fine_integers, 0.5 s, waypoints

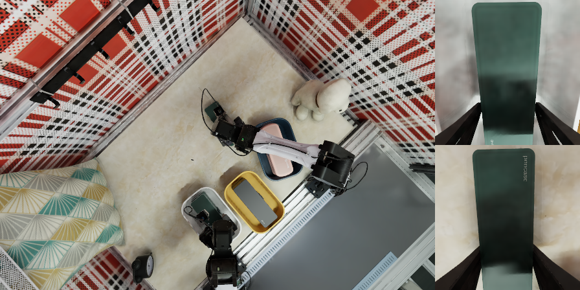R 439 -139 21, 33 -6 -94, -15 -99 1, 68. L 196 164 53, 26 -4 -97, -10 -99 1, 81. Camera 400 -42 882, 2 -2 -100, -69 -72 0
43947,-13858,2084,30504,-2281,5280,6789,19649,16352,5252,30844,-1534,4051,8069

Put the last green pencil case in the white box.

43680,-13568,12051,30513,-2280,5306,5240,20938,18353,13255,30867,-1409,4009,8082
